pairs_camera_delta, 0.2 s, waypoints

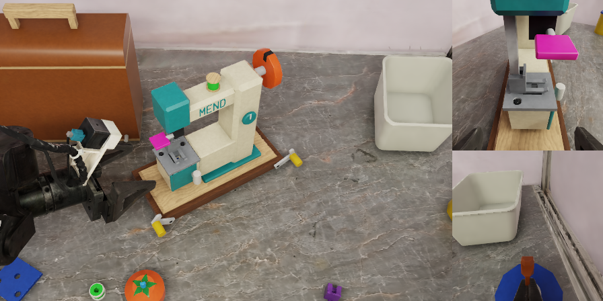R 428 58 681, 12 -59 80, 99 14 -4, 2. L -142 27 680, 80 -24 55, 54 69 -48, 75. Camera 681, 4 -59 -81

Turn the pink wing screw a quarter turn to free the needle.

R: position x=+3 y=-13 z=+6 rotation rx=+1.5 ry=+0.5 rz=+0.3 grip=-2 | L: grip=+1
